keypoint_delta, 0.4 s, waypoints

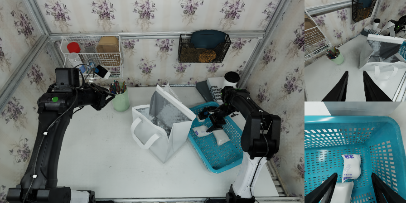R 278 786 523, -50 87 0, -26 -15 95, 75. L -172 517 485, 55 54 63, 76 -1 -65, 30. Camera 886, 0 76 65, 100 0 0

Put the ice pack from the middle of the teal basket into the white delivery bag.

R499572515491480468498509472 L500500500503500498496500503
